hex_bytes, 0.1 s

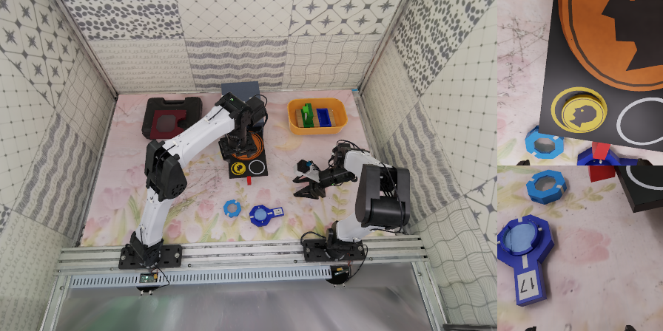R 173 857 395, -80 59 -3, 6 14 99, 50. L -34 786 477, 0 100 0, 96 0 29, 67. Camera 941, 0 87 49, 100 0 0

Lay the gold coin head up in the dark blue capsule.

7F179983887181579F724800800800800800800437
